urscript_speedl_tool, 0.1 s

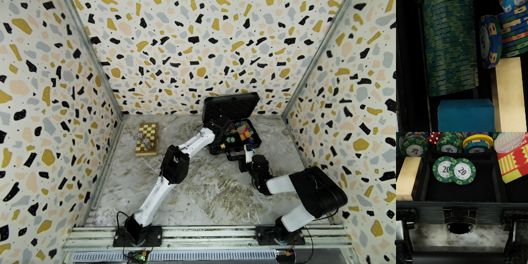R 263 802 507, -18 44 88, 98 -1 21, 47. L 116 803 611, 10 89 45, 97 -18 13, 31. Camera 877, 1 76 65, 100 -2 0

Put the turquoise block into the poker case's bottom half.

speedl(in_tool([0.000, 0.000, 0.000, 0.00, 0.00, 0.00]), a=5) # right
rq_move(135) # right
speedl(in_tool([-0.003, -0.001, 0.004, 0.00, 0.00, 0.00]), a=5) # left
rq_move(141) # left
